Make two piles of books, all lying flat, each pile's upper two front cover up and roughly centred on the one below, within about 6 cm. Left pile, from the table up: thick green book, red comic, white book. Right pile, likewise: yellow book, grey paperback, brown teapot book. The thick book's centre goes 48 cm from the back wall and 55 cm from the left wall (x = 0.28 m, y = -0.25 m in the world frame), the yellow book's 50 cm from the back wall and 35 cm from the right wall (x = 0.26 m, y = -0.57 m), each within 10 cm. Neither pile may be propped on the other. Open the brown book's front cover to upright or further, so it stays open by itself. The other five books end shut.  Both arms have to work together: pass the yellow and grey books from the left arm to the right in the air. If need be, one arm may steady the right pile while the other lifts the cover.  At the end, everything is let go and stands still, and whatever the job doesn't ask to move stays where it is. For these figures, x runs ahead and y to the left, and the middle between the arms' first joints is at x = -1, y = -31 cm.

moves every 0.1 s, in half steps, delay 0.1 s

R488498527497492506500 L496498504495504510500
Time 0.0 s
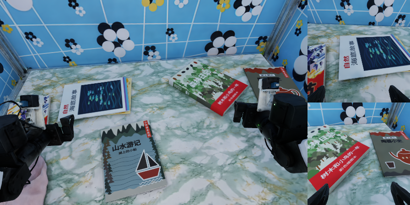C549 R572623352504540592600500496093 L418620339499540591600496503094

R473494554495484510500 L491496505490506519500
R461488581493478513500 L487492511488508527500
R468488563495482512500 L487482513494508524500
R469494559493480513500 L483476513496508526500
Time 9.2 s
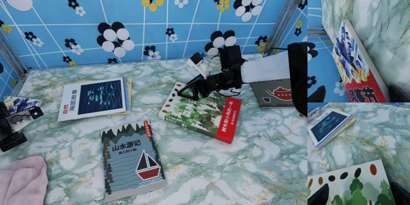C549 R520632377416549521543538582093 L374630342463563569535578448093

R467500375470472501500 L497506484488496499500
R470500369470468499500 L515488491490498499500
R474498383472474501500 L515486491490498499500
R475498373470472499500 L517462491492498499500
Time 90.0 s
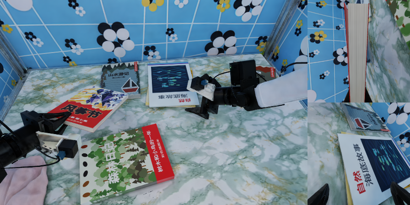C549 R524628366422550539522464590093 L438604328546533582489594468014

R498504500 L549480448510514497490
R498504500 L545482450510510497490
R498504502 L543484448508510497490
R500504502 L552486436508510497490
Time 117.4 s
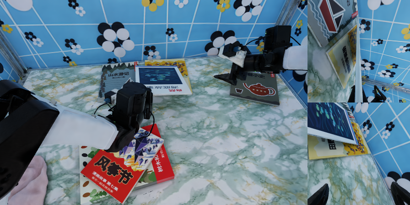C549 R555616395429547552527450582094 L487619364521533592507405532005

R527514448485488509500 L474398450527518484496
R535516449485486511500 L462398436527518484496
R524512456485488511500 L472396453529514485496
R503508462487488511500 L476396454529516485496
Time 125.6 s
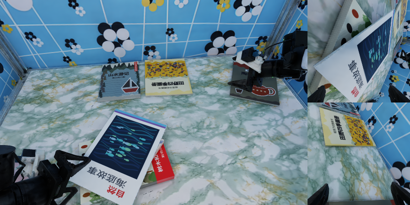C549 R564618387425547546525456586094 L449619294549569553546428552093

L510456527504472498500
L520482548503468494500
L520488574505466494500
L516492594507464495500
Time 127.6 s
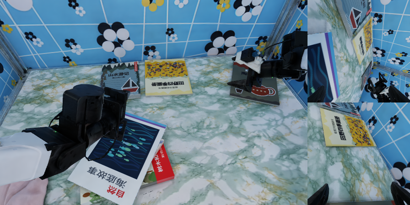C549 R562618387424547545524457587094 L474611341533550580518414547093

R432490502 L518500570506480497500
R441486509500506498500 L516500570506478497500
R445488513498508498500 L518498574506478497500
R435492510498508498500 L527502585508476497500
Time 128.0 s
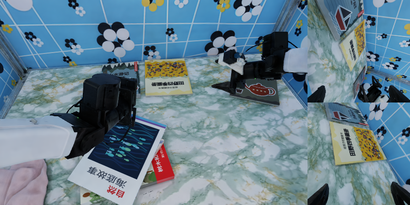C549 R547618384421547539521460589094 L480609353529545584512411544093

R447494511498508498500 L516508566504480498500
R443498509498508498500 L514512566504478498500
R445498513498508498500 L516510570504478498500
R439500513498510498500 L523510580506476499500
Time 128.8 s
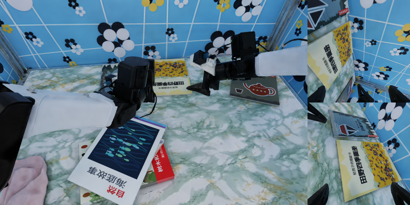C549 R525618382420548535519464591094 L490609374520535591501407536093

R506554519500510496500 L496548522498488502500
R508556519498510496500 L496540520498488502500
R507556517498508496500 L496532518500490502500
R503554514498508498500 L496528518500490502500
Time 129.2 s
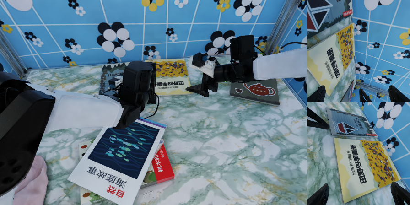C549 R525621383421548537520463591094 L491613377518535592500406535093

R501554512498506498500 L497530516498490504500
R501554512496506498500 L497532516498490504500
R501552512496506496500 L497534516498490504500
R503546512496506496500 L495534512496492504500
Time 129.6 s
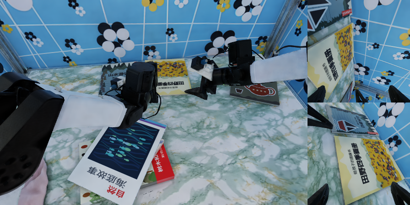C549 R525623383420548537520463591094 L491614378518533593499406534093

R505540512498506496500 L491530507496492504500
R505536510498506498500 L491526505496492504500
R507536511498508498500 L491524505496492504500
R507536511496508496500 L490526505495492506500
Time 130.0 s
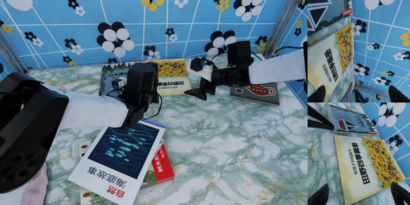C549 R524624383420548537520463591094 L492615379517533593499406534093

R507536511496506496500 L490526505495492506500
R507534513496506496500 L491526505495492506500
R505532510498506496500 L491526505493494505500
R505532510498506496500 L491526505493494505500
R507534511496506496500 L491526505493494505500
R507534511496506496500 L492528503493494505500
R507532511496506498500 L492528503493494505500
R507534511496506498500 L492528503493494505500
R507532511496506498500 L492528503493494505500
R507532511498506496500 L492528503493494505500
R507534511498506496500 L492526503493494505500
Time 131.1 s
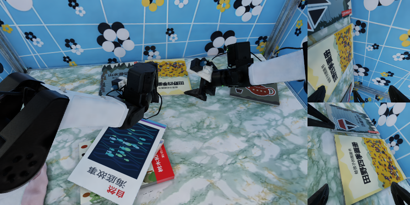C549 R524625383421548538521463591094 L492615379516532593498406533093

R507532511498506496500 L492522501494496503500
R507534511498506496500 L494514499496496504500
R507534511496506496500 L496508500
R507534511496506496500 L496508500
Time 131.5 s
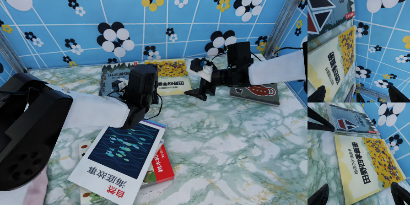C549 R524625383421548538521463591094 L491617379515534593499406535093

R507534511496506496500 L498508500
R507534511496506496500 L498508500
R507534511496506496500 L498508500
R505528510 L498510500
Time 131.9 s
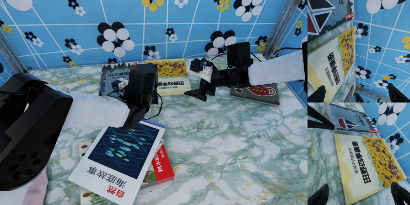C549 R525626383421549538521464591094 L491617379514534593499406534093

R503514510 L498508500
R501498510 L498508500
R501492508 L498506498
R499490508 L498506500
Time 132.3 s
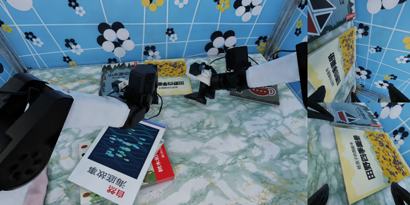C549 R525630383423551538522466591094 L491617379514534593499406535093

R499490508 L498506500
R499500508 L498506500
R499510508 L498506500
R499518508 L498506500
R499524506 L498506500
R500526504 L500504500
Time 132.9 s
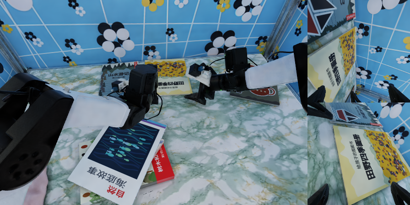C549 R525632384423550538522465591094 L491618379514535593499406535093

R500526502
R502528498500502500500
R505532494496502498500
R505532492494502497500
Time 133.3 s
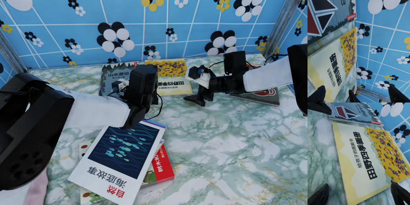C549 R525634384422549539522464590094 L491618379513535593500407536093

R505532490494502497500
R506532505494502495500
R507532517494502495500
R507532529492502495500
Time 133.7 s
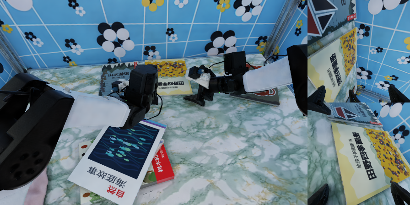C549 R525634385422549540523463590094 L491618379513535593500407536093

R511532533492502495500
R513532531493504493500
R515534531493504493500
R515532533493504493500
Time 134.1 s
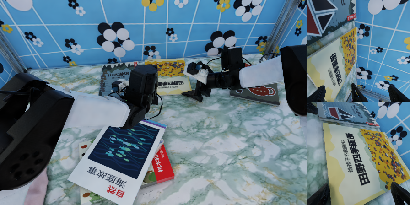C549 R524634391421548539522463590094 L491618379513535593499407536093

R517532538495504491500
R523530534497508490500
R529528533501510488500
R533524533503512486500
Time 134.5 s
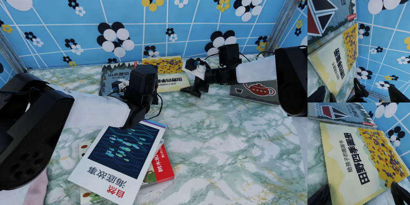C549 R523634396421548538522463590094 L491618379513535593499407536093

R537522539507514487500
R535516533507512489500
R533510535511512489500
R531498535513512491500
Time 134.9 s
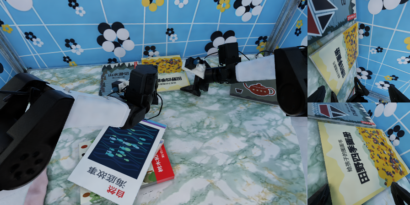C549 R523634397421548538522464591094 L491618379513535593499407536093

R531488537513510491500
R531476539515510491500
R528464541515510491500
R528454541517510493500
R526442543518510496500
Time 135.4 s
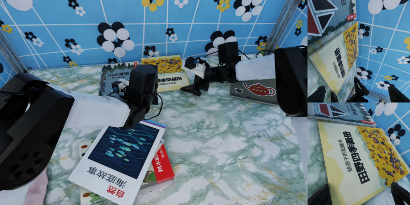C549 R523634397422550538521465591094 L491618379513535593499407536093

R526430543520508496500
R524418542522508496500
R524408542522508498500
R522398542524508498500
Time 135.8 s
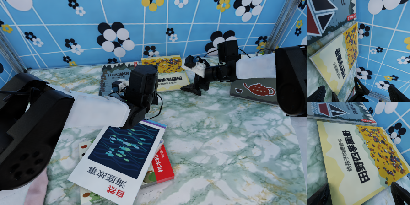C549 R523634397423551537522467592094 L491618379513535593499407536093

R522386542526506498500
R522376542526506498500
R522380542528506499500
R522386542530506499500
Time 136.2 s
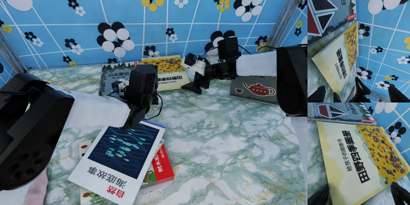C549 R523632397423553536522469593094 L491618379513535593499407536093

R523394540532506499500
R525402540532506499500
R524402542532506499500
R524402542532506499500
R523402540532506499500
R523404540532506499500
R525404540532506499500
R523402540532506499500
R523404540532506499500
R525402540532506499500
R525404540532508499500
R523404540532506499500
R523404540532506499500
R523404540532506499500
R523404540532506499500
R525404540530506499500
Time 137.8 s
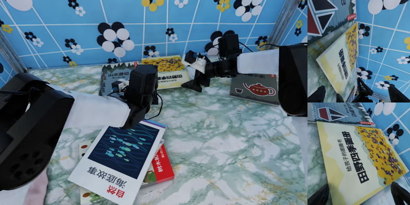C549 R523630397423553536522469593094 L491618379513535593499407536093

R523410540530506499500
R521426538526506498500
R523450536522508498500
R523466534518508496500
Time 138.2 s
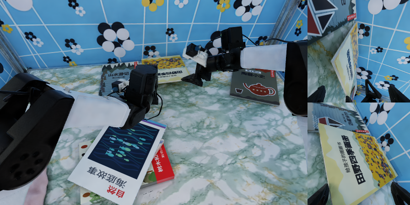C549 R523622398422550537521465591094 L491618379513535593499407536093

R523470534518508496500
R523470534518508496500
R523470534518508496500 L494518518502500500500
R523470534518508496500 L491538535506498501500
R523470534518508496500 L491534533506498501500
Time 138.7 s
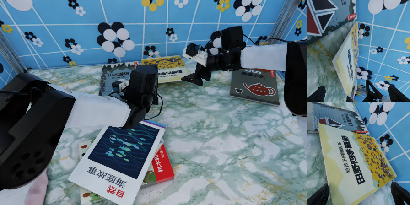C549 R523622398422549537521464591094 L491619380513535593499406535093

R523470534518508496500 L492530539506498503500
R523470534518508496500 L488508547508498501500
R523470534518508496500 L491492557510498499500
R523470534518508496500 L488492541508500499500
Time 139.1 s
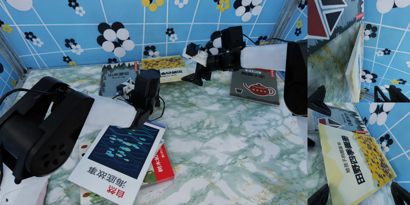C549 R523622398422549537521464591094 L492626385512535593500406535093

R523470534518508496500 L489500533
R523470534518508496500 L494504528
R523470534518508496500 L495504530
R523470534518508496500 L494504528
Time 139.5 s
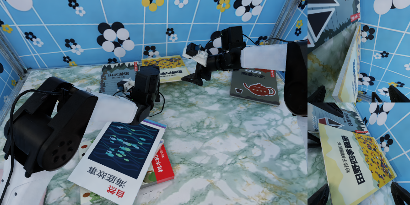C549 R523622398422549537521464591094 L492626390512532594499406533093

R523470534518508496500 L490506525
R523470534518508496500 L490508523
R523470534518508496500 L490512523
R523470534518508496500 L490512519
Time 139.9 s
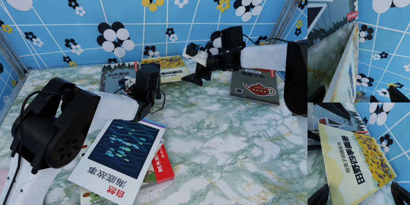C549 R523622398422549537521464591094 L493626394512531594498405531093

R523470534518508496500 L489512513
R523470534518508496500 L487510509
R523470534518508496500 L487506507
R523470534518508496500 L487504507
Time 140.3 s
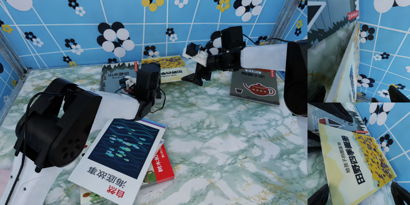C549 R523622398422549537521464591094 L493627395512532594498405532093

R523470534518508496500 L487504507
R523470534518508496500 L487504509
R523470534518508496500 L487504507
R523470534518508496500 L489504507
R523470532518508496500 L493504505
R523470534518508496500 L496504504
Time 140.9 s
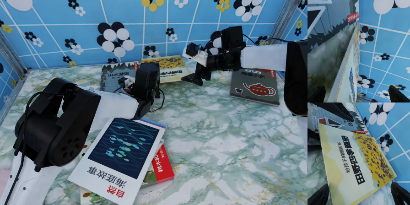C549 R523622398422549537521464591094 L492627395512532594499405532093

R523470532518508496500 L494504503
R523470534518508496500 L494504503
R523470534518508496500 L494504503
R523470534518508496500 L494504503
R523470532518508496500 L494504503
R523470534518508496500 L494504503
R523470534518508496500 L494504503
R523470532518508496500 L496504502
R523470534518508496500
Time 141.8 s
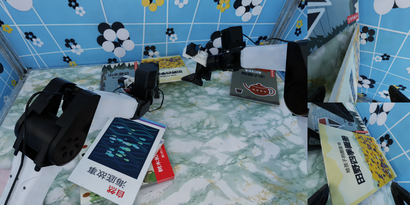C549 R523622398422549537521464591094 L491628396512532594499405532093

R523470534518508496500
R523470534518508496500
R523470532518508496500
R523470534518508496500 L502500498500500500460
R523470534518508496500 L502500500500500500460
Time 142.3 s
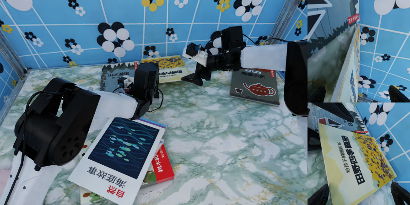C549 R523622398422549537521464591094 L491628396513532594500405532084

R523470532518508496500 L502500500500500500460
R523470534518508496500 L500500500500500500460
R523470534518508496500 L502498500500500500460
R523474530516508495500 L502494500502500500475
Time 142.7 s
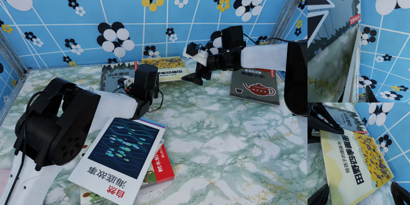C549 R523620399421548538521463591094 L491630395512534593500406534008

R523480530514510495500 L502486502504500498493
R524494526510510495500 L502496498500500500495
R524494526510510495500 L502496498500500500495
R524494526510510495500 L502496498500500500495
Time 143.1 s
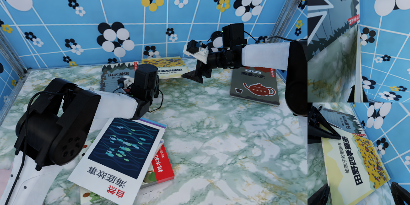C549 R523619399421547539521461590094 L491628396512532594499405532006

R524494526510510495500 L502496498
R524494526510510495500 L502496498
R524494526510510495500 L502496498
R524494526510510495500 L502496498
R524496526510510495500 L502496498
R524494526510510495500 L502498498
R553494515510510495500 L502498498
R580492505510510495500 L502496498
R607490495510510495500
R591494494507508495500
R573500474506502497500
R551512450502494498500
